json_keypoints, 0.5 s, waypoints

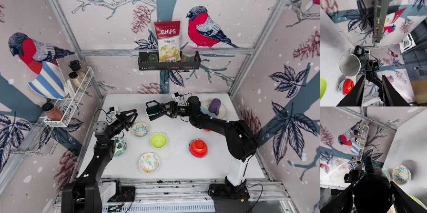R 398 44 243, 20 98 -6, 29 -12 -95, 68. L 325 194 302, 68 -73 8, -11 1 99, 32. Camera -120 65 881, 65 -1 -76, -2 -100 -1
{"right": {"points": [374.4, -73.6, 250.6, 385.6, 49.0, 285.1, 410.7, 38.6, 201.3]}, "left": {"points": [243.7, 281.7, 292.3, 322.0, 194.2, 328.4, 327.8, 193.7, 276.3]}}

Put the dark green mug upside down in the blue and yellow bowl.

{"right": {"points": [356.6, -20.1, 270.2, 363.9, 106.1, 261.9, 406.7, 73.6, 201.1]}, "left": {"points": [219.8, 303.9, 293.4, 295.6, 207.3, 294.8, 295.7, 220.9, 244.1]}}
